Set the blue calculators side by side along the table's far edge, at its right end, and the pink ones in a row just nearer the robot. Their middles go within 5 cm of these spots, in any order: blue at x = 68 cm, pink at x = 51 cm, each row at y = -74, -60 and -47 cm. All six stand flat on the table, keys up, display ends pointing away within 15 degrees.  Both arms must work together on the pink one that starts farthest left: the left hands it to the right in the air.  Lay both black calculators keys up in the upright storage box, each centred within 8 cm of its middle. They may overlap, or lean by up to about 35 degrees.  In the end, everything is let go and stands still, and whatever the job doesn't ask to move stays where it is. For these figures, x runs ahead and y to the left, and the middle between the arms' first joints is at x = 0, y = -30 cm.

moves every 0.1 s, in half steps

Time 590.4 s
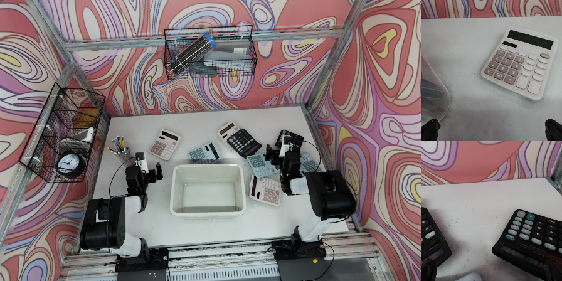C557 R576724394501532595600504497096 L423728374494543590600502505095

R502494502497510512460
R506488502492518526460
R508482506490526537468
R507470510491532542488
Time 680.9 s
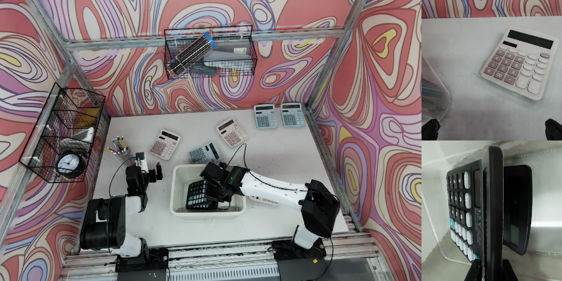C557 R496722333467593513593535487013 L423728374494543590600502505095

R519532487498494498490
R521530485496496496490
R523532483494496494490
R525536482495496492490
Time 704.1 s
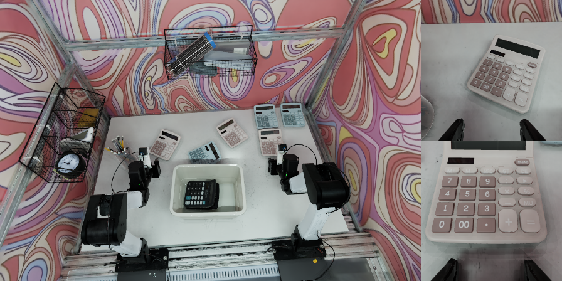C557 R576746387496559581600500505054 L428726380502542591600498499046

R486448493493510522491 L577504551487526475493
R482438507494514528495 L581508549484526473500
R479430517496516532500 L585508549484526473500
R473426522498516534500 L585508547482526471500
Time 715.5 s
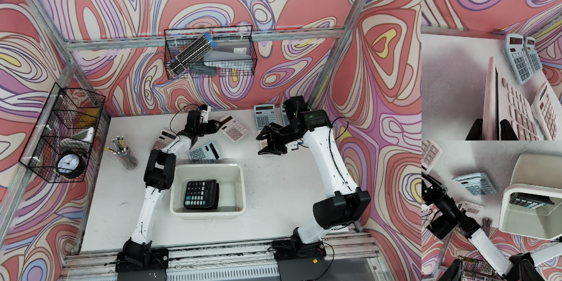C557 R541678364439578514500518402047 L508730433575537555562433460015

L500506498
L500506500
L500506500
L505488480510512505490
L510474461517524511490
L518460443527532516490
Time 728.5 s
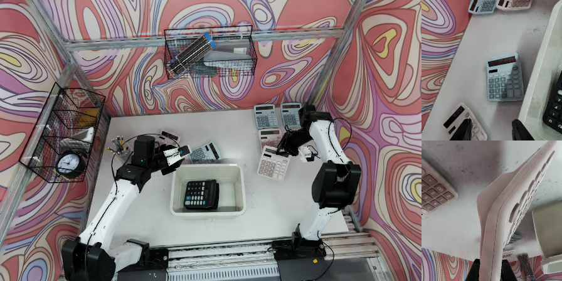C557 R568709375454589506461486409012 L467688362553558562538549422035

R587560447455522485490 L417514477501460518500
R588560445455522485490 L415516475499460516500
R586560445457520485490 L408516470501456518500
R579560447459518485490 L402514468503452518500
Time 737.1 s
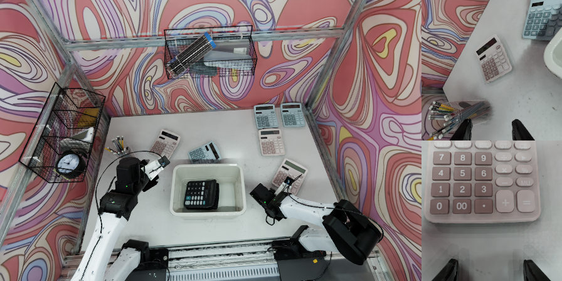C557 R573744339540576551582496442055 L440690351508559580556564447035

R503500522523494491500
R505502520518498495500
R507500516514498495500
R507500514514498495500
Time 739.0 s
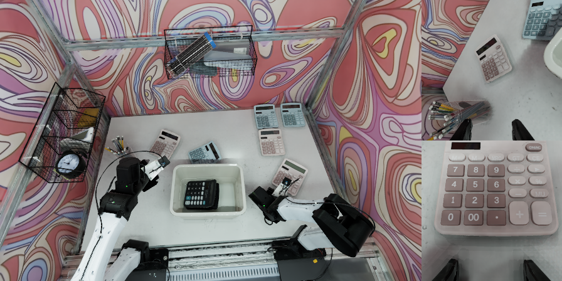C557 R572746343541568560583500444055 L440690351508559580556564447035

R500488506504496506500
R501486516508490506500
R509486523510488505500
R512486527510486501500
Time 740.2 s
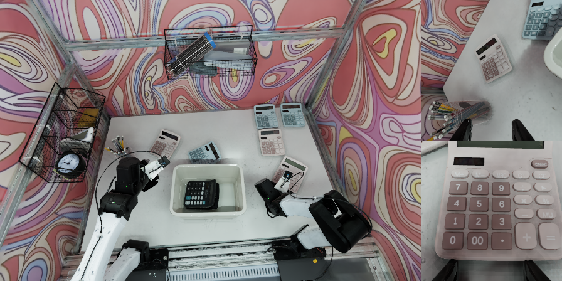C557 R576746352542566562583498445055 L440690351508559580556564447035

R521490543512524497500
R525488546514524497500
R529486548516520497500
R531484550518516497500
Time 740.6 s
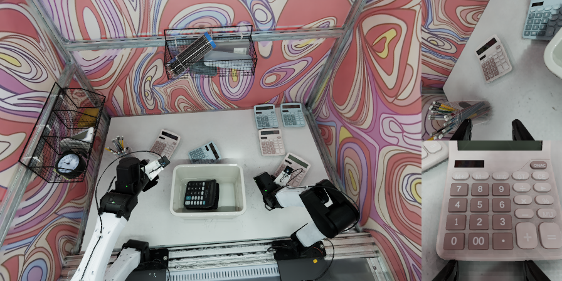C557 R578746358548564560578500438055 L440690351508559580556564447035

R533482550518512497500
R533480552516508497500
R529480550516502497500
R527480548514498497500
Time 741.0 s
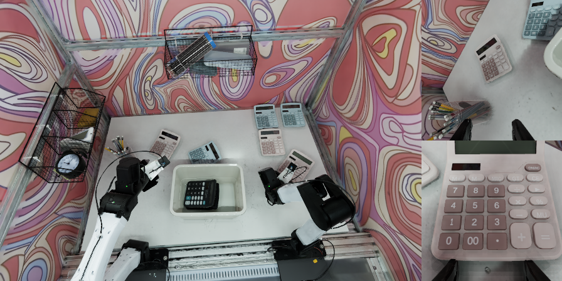C557 R584746363553561559575500433055 L440690351508559580556564447035

R523478544514494497500
R524478540514494495500
R524480536514492495500
R524480534514490495500
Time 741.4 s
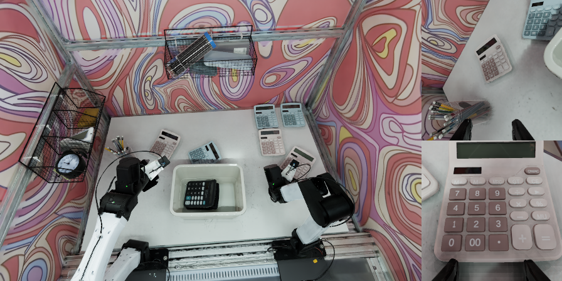C557 R587746367552559562576501436055 L440690351508559580556564447035

R526480532514488495500
R524478532512488495500
R524478534512486495500
R524476534514486495500
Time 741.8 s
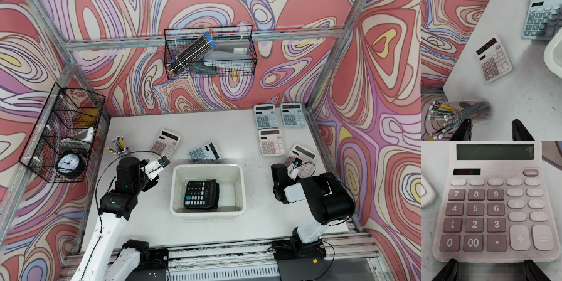C557 R591745370549557565580500440055 L440690351508559580556564447035

R524476534514484495500
R524476534514482495500
R524476534514480495500
R526476534512478495500
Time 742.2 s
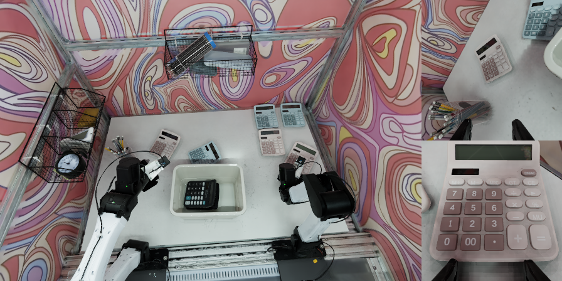C557 R595746372545557569584500445055 L440690351508559580556564447035

R524478532510476495500
R522478531510474495500
R520480529508474495500
R518482529508474496500
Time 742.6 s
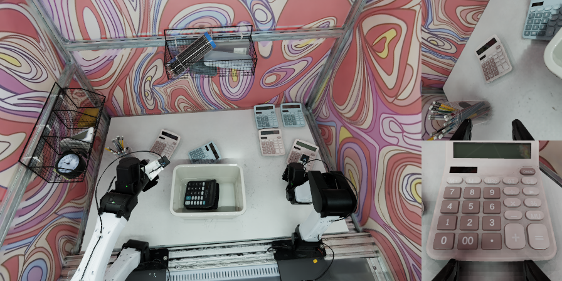C557 R599746374538557573589500454055 L440690351508559580556564447035

R518484529508474496500
R518486531506472496500
R518486533506472496500
R518488533506472496500
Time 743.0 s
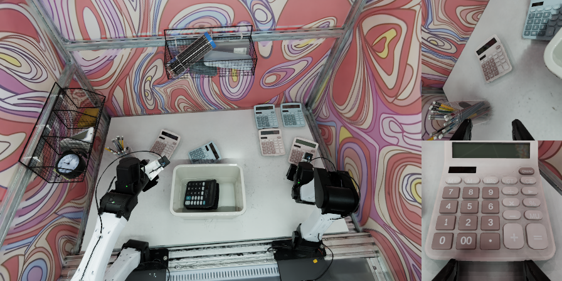C557 R603746377530557577593500463055 L440690351508559580556564447035

R516490533506474496500
R512490531506474496500
R508492527504478496500
R507492522504480498500
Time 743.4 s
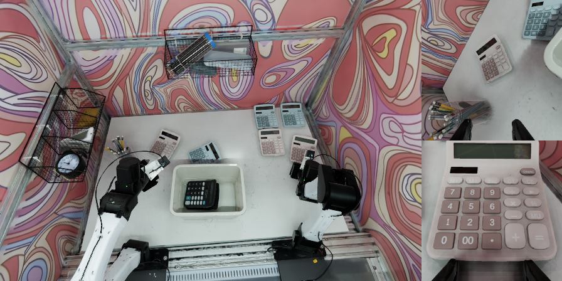C557 R605746381523556580596500473055 L440690351508559580556564447035

R509492523504482498500
R511494523504482498500
R511494521504484498500
R507494514504488498500
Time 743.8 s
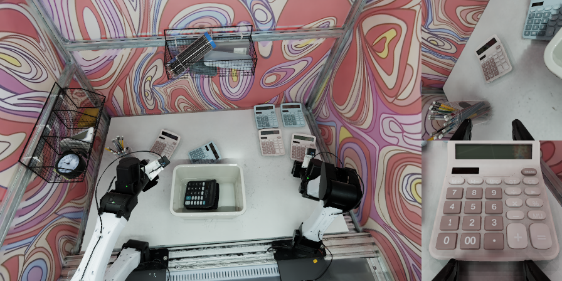C557 R607746383517556581598501480055 L440690351508559580556564447035

R504494508502492498500
R504494506502494498500
R504494506
R504494504
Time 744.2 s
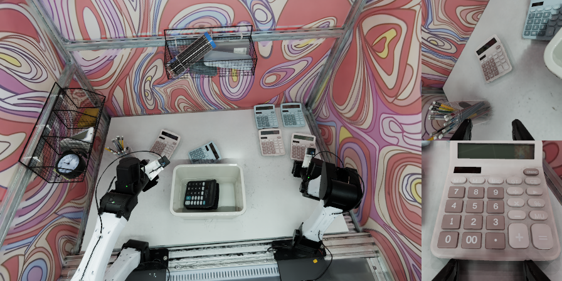C557 R607746384515556581598500482055 L440690351508559580556564447035

R504494504
R504494504
R504494504
R504494504
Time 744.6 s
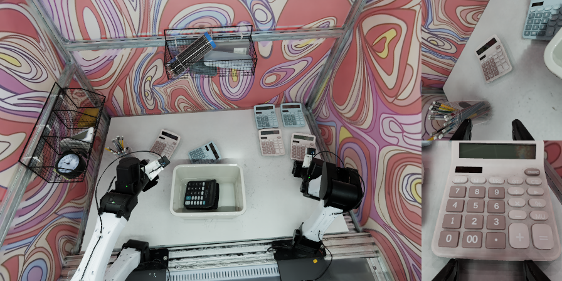C557 R607746384514556582599500483055 L440690351508559580556564447035

R504494504
R504496504
R504496504
R504496502
R502496502
R502496502
R502496502
R502496502
R502496502
R502496502
R502496502
R502496502
R502496500
R502496500
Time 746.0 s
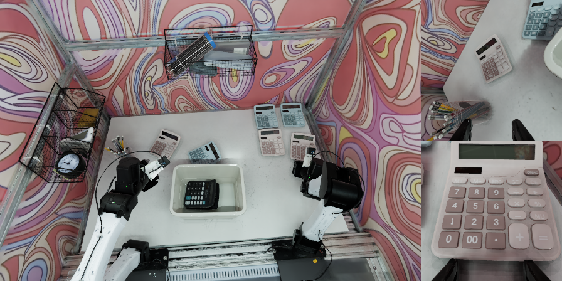C557 R607746384514556582599500483055 L440690351508559580556564447035

hold
hold
hold
hold
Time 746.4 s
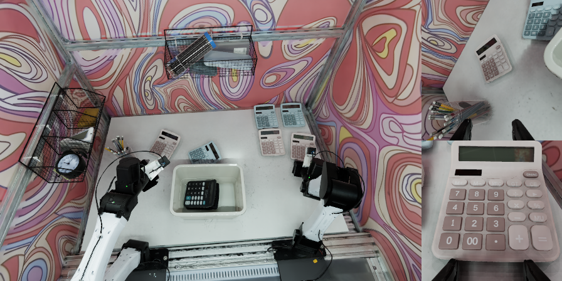C557 R607745385514555582599500483055 L440690351508559580556564447035

R505500510500494500500
R513500521500486500500
R516500533500478500500
R510506535498472500500
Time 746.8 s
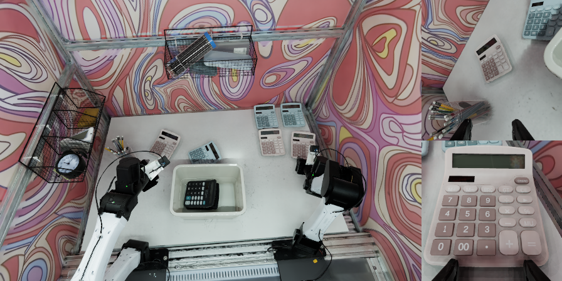C557 R611744388512553584599499486055 L440690351508559580556564447035

R496512526496472502500
R489516519494474504500
R485516513492476504500
R485516513492478504500
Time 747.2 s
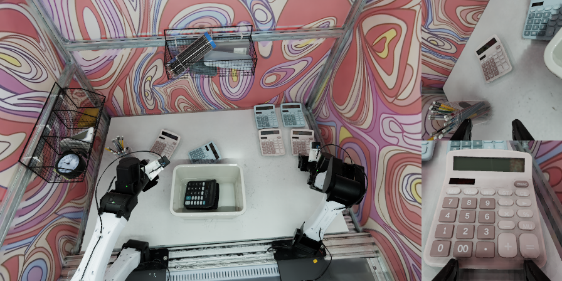C557 R613744392505552585600498495055 L440690351508559580556564447035

R485516511494480504500
R485518511494482506500
R487520509492482505500
R488520503492486505500
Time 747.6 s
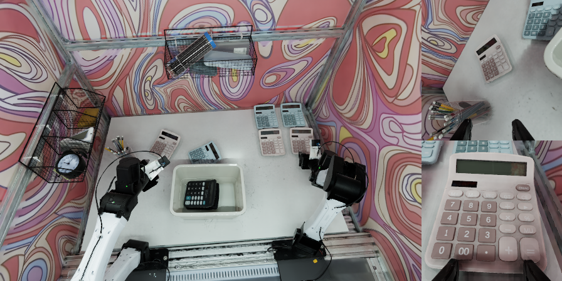C557 R613743395501551586600498501055 L440690351508559580556564447035

R486522497492488505500
R484522493492492505500
R484522493492492505500
R484522493492494505500
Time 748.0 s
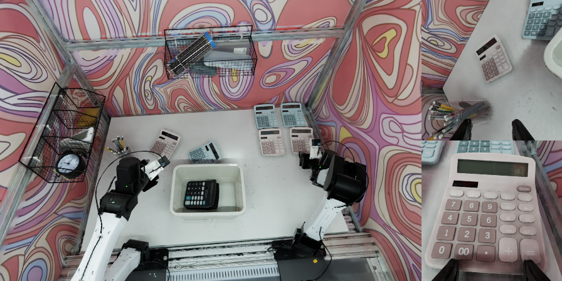C557 R614743396500551586600498502055 L440690351508559580556564447035

R484522493490494505500
R484522493492494505500
R487522491492496505500
R489520489492496505500
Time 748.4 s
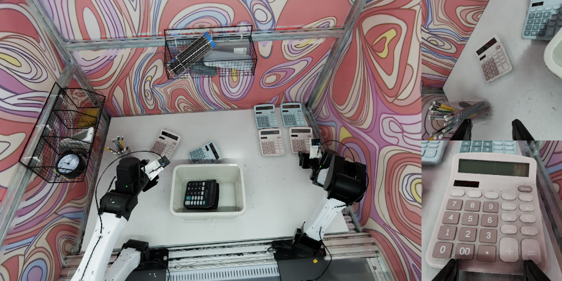C557 R613743396498551586600498504055 L440690351508559580556564447035

R491520489492498505500
R493520490492500505500
R493520490492500505500
R493518490494500504500
R491494479492500504500
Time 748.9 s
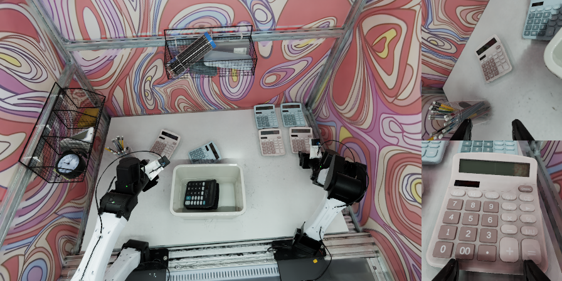C557 R613743396497551586600498505055 L440690351508559580556564447035

R490470469492500505500
R462458470487496509493
R439444482491492511493
R432426504500492508500
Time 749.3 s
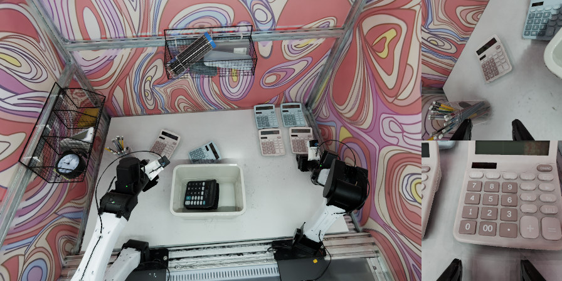C557 R606743390490561579600506508049 L440690351508559580556564447035

R419432513499490510500
R419438517497492512500
R422438523497494512500
R448440525504498508500
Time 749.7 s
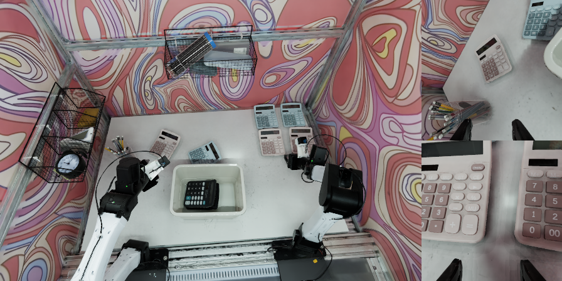C557 R591741390478567571598516515049 L440690351508559580556564447035

R450438527504500506500
R444440527504500508500
R428436532502496508500
R448436533508500504500
